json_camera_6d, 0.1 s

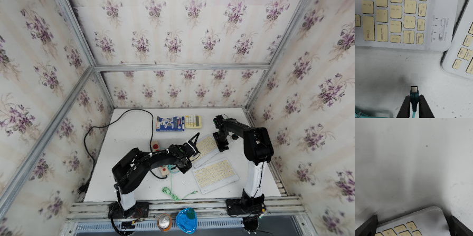R 288 189 1003, 5 64 76, 17 75 -64, 90. L 40 295 875, 16 52 84, 63 60 -50, 9. Camera 892, 1 -65 -76
{"right": {"position": [0.288, 0.189, 1.003], "rotation": [0.985, -0.161, 0.066, 0.166, 0.748, -0.642], "gripper": 0.090}, "left": {"position": [0.040, 0.295, 0.875], "rotation": [0.760, -0.606, 0.233, 0.629, 0.598, -0.496], "gripper": 0.009}}

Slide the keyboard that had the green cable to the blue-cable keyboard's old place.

{"right": {"position": [0.258, 0.196, 0.994], "rotation": [0.985, -0.118, 0.124, 0.171, 0.737, -0.653], "gripper": 0.090}, "left": {"position": [0.040, 0.295, 0.875], "rotation": [0.761, -0.605, 0.235, 0.629, 0.598, -0.496], "gripper": 0.000}}
